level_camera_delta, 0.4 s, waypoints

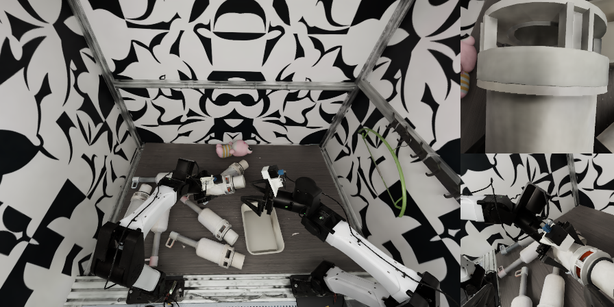R 83 583 332, -92 17 35, 39 34 86, 79. L -47 739 438, 66 67 35, 19 31 -93, 72. Camera 900, 3 76 65, 100 -4 0

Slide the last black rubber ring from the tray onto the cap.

R503512496498499497501 L541513535493480505485
